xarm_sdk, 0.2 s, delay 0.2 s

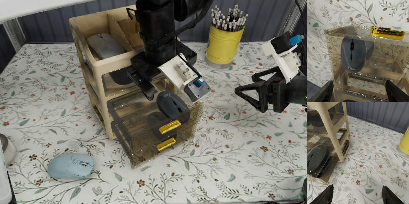R 251 -215 170, 68 61 -42, 65 -76 -4, 72. L 229 -11 189, 15 -13 -98, -55 82 -19, 78. Camera -133 30 497, 71 -3 -70, -4 -100 1
right.set_servo_cartesian([251.1, -215.4, 169.6, -174.9, -65.1, 36.2])
right.set_gripper_position(694)
left.set_servo_cartesian([229.4, -10.5, 189.5, -168.8, 2.9, -145.6])
left.set_gripper_position(758)

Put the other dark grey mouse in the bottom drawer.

right.set_gripper_position(700)
left.set_servo_cartesian([233.8, -16.4, 170.4, -164.3, 3.7, -145.9])
left.set_gripper_position(707)
